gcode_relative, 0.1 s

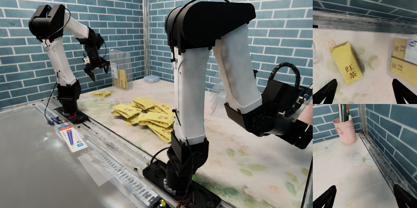R 347 -468 96, 89 -26 -37, -31 -95 -10, 92. L 258 463 115, 32 23 -92, 94 2 33, 91. Camera -292 -502 377, 67 63 -39, 68 -73 0

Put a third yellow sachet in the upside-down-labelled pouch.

T2 G91 G1 X-1.8 Y0.4 Z-11.7 A-2.2 B2.0 C2.7 S91.5
